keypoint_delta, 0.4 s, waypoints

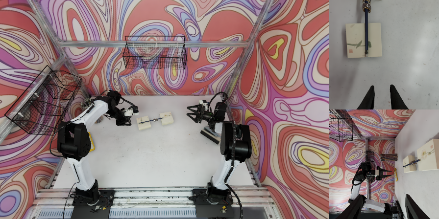R 149 694 553, -93 6 37, 6 100 -1, 63. L -226 756 511, 41 91 8, 27 -3 -96, 25. Camera 878, 0 77 63, 100 0 0

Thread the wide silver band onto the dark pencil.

R500500500500496500500505500 L500485492507497499506496508
